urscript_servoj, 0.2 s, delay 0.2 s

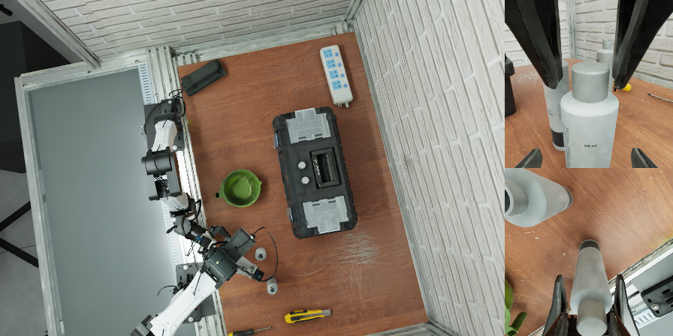R joints 39 75 70 -82 4 76, 171 -178 163, 5 -3 -100, -60 -80 -1, 33. L joints -87 131 54 80 -52 1, 158 -169 90, 82 -57 1, -57 -82 0, 70. Camera 260 -65 1332, 1 13 -99, 99 -12 -1
servoj([0.6876, 1.3145, 1.2135, -1.4379, 0.0643, 1.3247]) # right
rq_move(165) # right
servoj([-1.5203, 2.2940, 0.9356, 1.3881, -0.9044, 0.0235]) # left
rq_move(66) # left

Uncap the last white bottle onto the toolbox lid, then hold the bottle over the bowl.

servoj([0.6295, 1.3491, 1.2242, -1.4420, 0.0076, 1.2673]) # right
servoj([-1.4877, 2.3671, 0.9892, 1.3884, -0.8548, 0.0202]) # left
